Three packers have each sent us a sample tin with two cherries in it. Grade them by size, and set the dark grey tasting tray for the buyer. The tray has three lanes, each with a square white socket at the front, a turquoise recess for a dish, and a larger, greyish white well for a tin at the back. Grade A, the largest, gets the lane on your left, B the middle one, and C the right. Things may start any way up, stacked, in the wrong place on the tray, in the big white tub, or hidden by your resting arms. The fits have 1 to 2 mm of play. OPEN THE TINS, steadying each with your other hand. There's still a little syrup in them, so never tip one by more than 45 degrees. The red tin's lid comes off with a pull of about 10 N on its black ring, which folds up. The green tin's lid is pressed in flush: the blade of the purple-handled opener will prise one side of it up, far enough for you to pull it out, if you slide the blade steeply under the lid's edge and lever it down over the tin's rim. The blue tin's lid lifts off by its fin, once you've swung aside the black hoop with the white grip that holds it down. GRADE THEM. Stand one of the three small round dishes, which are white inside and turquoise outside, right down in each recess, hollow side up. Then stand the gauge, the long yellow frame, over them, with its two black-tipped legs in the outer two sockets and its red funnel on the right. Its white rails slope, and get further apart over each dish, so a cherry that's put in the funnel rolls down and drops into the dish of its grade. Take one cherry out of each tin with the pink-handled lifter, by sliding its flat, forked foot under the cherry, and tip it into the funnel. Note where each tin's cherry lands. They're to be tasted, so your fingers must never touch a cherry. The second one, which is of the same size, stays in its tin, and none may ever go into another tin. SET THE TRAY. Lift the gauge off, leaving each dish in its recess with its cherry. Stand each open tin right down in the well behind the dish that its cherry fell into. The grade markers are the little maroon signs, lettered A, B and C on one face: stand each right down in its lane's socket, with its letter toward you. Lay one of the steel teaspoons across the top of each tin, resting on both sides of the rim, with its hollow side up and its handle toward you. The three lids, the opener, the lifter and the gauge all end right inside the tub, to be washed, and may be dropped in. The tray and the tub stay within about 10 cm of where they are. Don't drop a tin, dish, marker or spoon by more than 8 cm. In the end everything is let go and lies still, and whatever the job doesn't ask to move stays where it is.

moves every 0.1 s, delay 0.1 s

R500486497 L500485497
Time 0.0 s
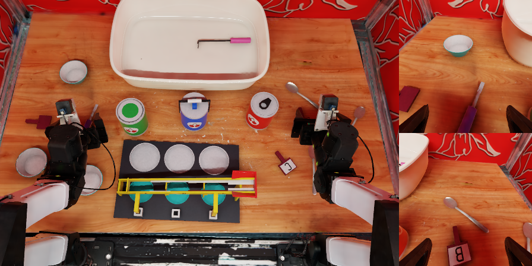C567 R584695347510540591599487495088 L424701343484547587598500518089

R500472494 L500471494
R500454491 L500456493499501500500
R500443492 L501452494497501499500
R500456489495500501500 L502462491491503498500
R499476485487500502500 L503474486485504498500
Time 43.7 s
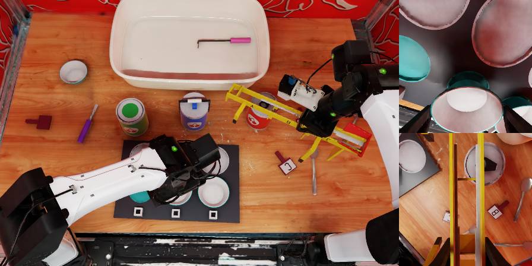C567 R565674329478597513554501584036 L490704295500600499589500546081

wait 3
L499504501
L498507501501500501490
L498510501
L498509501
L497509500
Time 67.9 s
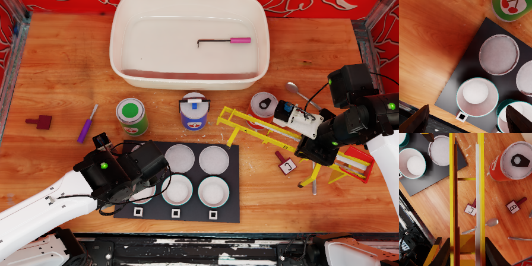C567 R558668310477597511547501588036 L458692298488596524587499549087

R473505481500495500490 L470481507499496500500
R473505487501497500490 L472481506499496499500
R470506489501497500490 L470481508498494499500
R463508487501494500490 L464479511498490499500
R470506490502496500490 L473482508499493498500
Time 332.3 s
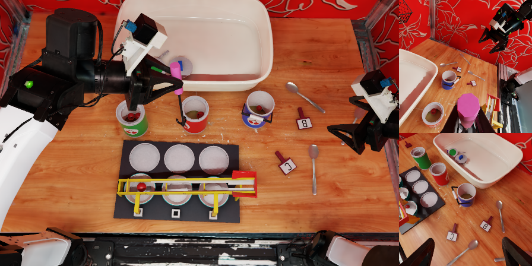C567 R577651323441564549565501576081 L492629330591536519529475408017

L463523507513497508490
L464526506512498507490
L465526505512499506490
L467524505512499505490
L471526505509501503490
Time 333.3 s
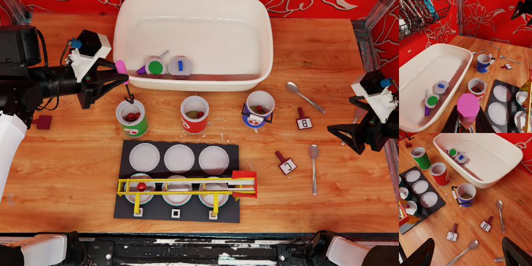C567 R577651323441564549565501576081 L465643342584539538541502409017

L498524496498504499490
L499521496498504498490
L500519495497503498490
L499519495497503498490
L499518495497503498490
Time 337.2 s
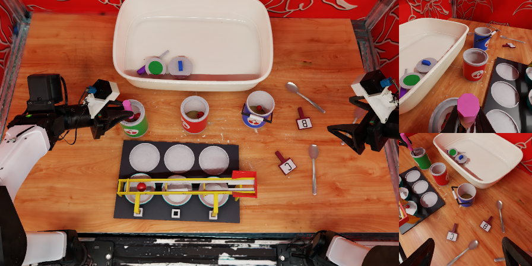C567 R577651323441564549565501576081 L462680339586540533537498407017

L499502503504499501490
L498501505
L496501507
L495501509
L494501511
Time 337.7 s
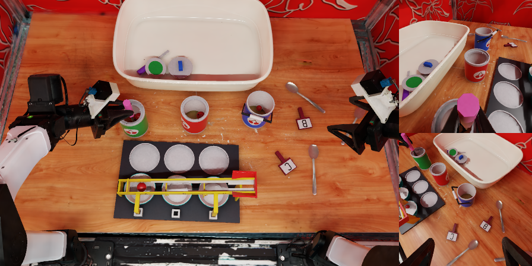C567 R577651323441564549565501576081 L462680339586538534536501407017

L493501513
L492501514
L493501512
L493501512501498502490
L492501513501498503490
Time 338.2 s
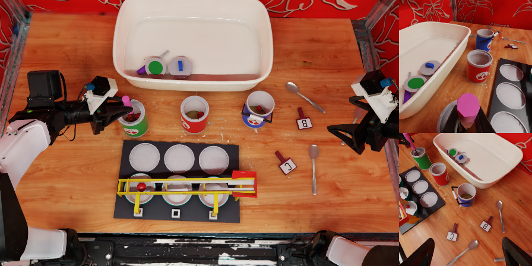C567 R577651323441564549565501576081 L461680342587537533535500406017

L492501511501498503490
L493500508501498503490
L495500505501498503490
L495500505501498502490
L495500505501498502490
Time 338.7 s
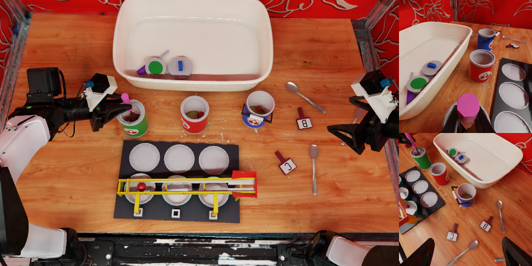C567 R577651323441564549565501576081 L461680344587537533535500406017

L495500505501498502490
L496500505501498502490
L497500504
L498500503
L499500502
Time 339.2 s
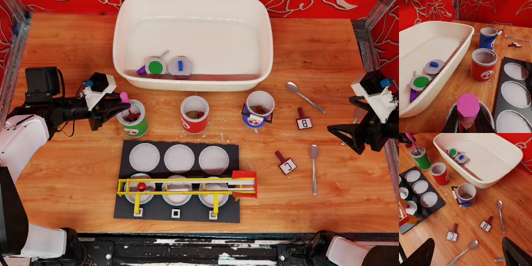C567 R577651323441564549565501576081 L460680344586538534536501407017

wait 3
L501500498502500501490
L502499496503500502490
L503499494505500503490
L504499492507500503490
L504498490508500504490
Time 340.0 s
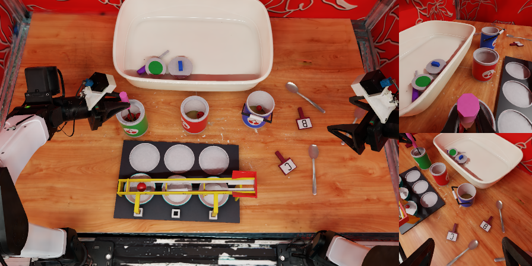C567 R577651323441564549565501576081 L459681345585539535537503407017

L505498490509500504490
L506498490509500504490
L506497490509501504490
L507493490505501502490
L508489489502501500490
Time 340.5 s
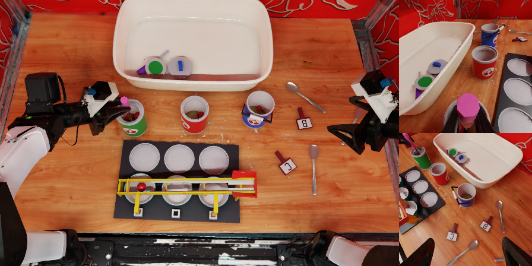C567 R577651323441564549565501576081 L460681342583539539538511408017

L510485487500501499490
L511484485497501498490
L510485485496501497490
L509486487495501497490
L507485490497501498490
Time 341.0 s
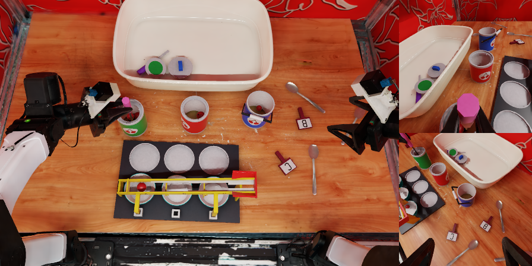C567 R577651323441564549565501576081 L462677340583540539538512408017

L506482493
L505484494
L505487495
L505491494
L505491495
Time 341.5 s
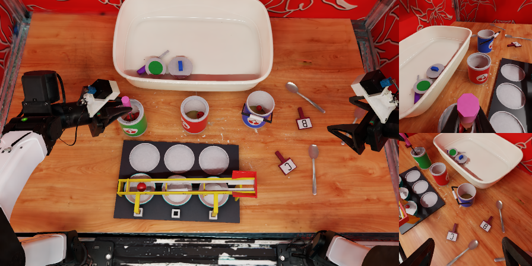C567 R577651323441564549565501576081 L462674339583540538538509408017

L505491495
L505491496
L504491496
L503494498
L502497499
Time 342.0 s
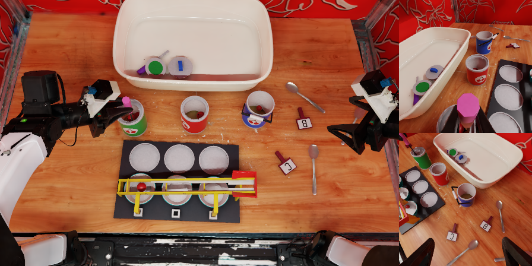C567 R577651323441564549565501576081 L463673338584540538538509408017

L501499499
L501499499
hold
L501495499
L500490499
L500486499
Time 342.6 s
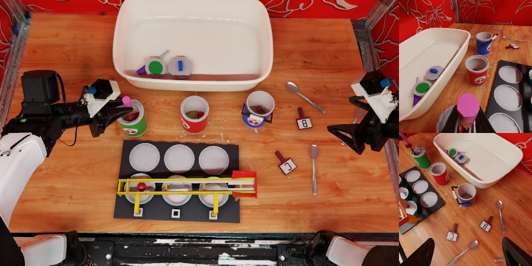C567 R577651323441564549565501576081 L463672338584540538537509408017

L500484499
L500486498
L499488498
L499488498
L499488498
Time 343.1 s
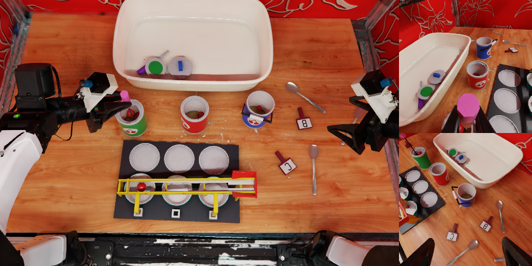C567 R577651323441564549565501576081 L463666338584539538537510408017

L499487498
L499487498
L499487498
L498487498
L498487498
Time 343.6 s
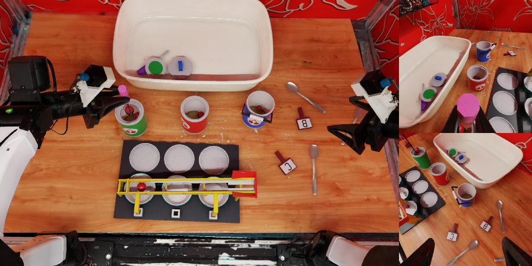C567 R577651323441564549565501576081 L463660338584539538537510408017

L498486498
L499484497
L499483497
L499488497
L499495498
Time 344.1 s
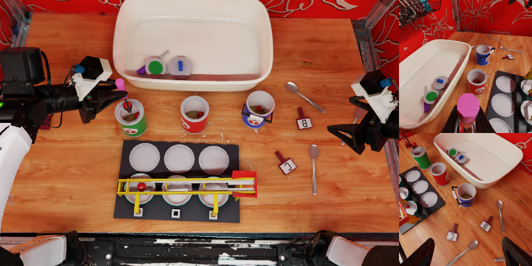C567 R577651323441564549565501576081 L463654338584539538537509408017

L499501498
L498502499
L498501499
hold
hold
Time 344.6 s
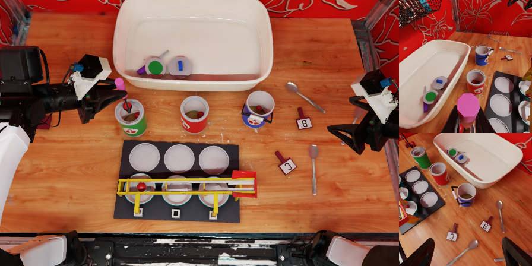C567 R577651323441564549565501576081 L463652338584539537537508408017

hold
hold
L507499495
L515498489
L525495483
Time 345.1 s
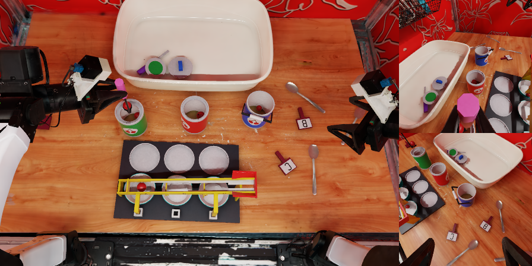C567 R577651323441564549565501576081 L464652337585539537536509407017

L531497479
L532499481498497500490
L531499483497495500490
L519502494497493500490
L519501495497492500490
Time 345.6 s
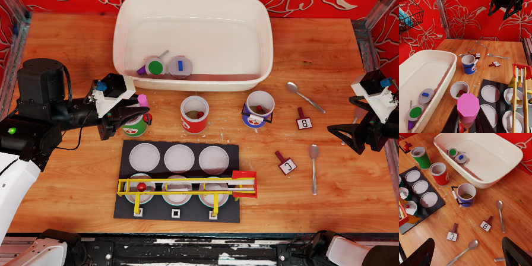C567 R577651323441564549565501576081 L477647325587537532530511405017

L522501493497492501490
L518503495498493501490
L520499493499493501490
L521499494499492501490
L518501496499493501490
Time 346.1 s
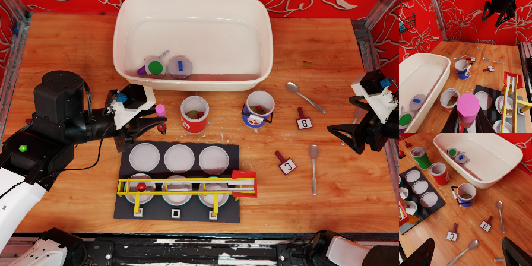C567 R577651323441564549565501576081 L487644318587538533531510406017

L520499495499493500490
L521497495499491500490
L518497497500492500490
L520493496501492499490
L522489497502491498490
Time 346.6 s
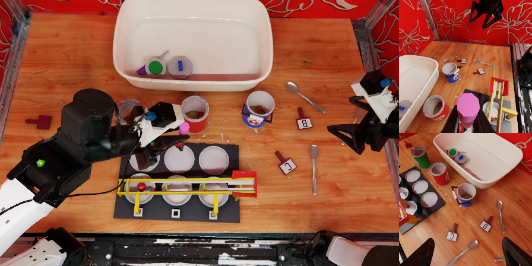C567 R577651323441564549565501576081 L497644309586540530530508405017

L519489498503492498490
L523485497503492497490
L525484498503491497490
L522486500503492497490
L525487498503492497490
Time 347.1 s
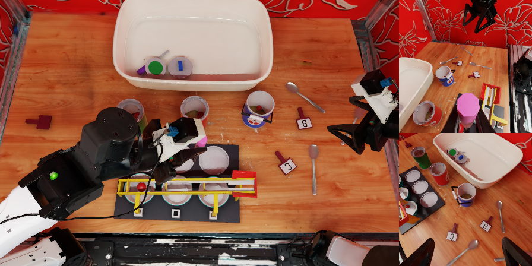C567 R577651323441564549565501576081 L504642303586541531530509405017

L527489498503491497490
L523489500503492497490
L526488498502492497490
L527487497502491497490
L524487499502492496490
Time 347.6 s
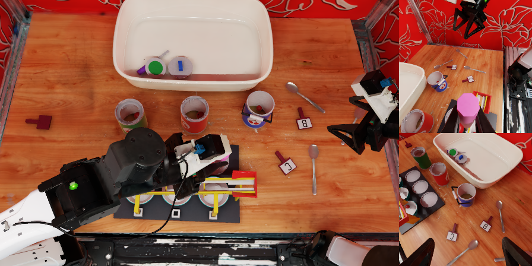C567 R577651323441564549565501576081 L515640295586542531529510405017

L526490496502492496490
L528491495502491496490
L524490498503492496490
L528492494503493496490
L527494496502492496490
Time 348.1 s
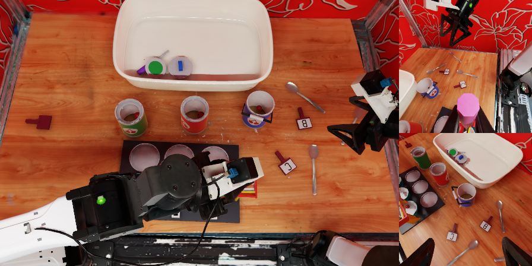C567 R577651323441564549565501576081 L525640287586542530528511405017

L525493498502492495490
L522499498502493495490
L517502502502492495490
L517503502502493495490
L514504502502494496490
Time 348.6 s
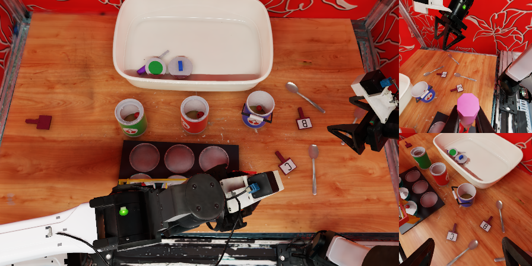C567 R577651323441564549565501576081 L532640283585542532529512405017

L510507505501494496490
L507510506501494496490
L506513506501494497490
L506514505501494498490
L505509506501495498490
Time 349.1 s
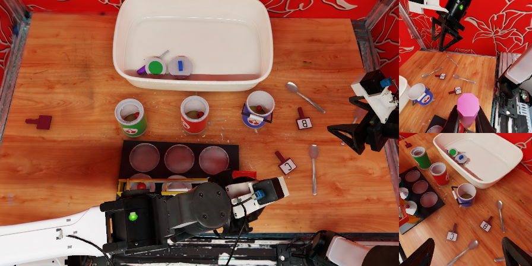C567 R577651323441564549565501576081 L534643281586540533530513406017

L505507506501495498490
L504510506501495498490
L504514506500495499490
L504516506500495499490
L504513506500495499490
